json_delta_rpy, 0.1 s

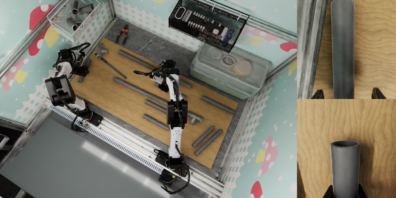R 394 -35 31, -2 18 -98, 100 0 -2, 27. L 230 486 42, 32 6 -94, 22 -98 1, 53. Camera -76 -184 1206, 28 16 -95, 49 -87 0

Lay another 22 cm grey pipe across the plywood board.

{"right": {"position": {"x": -0.1, "y": 0.0, "z": -1.3}, "rotation": {"roll": -0.1, "pitch": 0.1, "yaw": -0.1}, "grip": 0.42}, "left": {"position": {"x": 0.5, "y": 0.1, "z": -4.0}}}
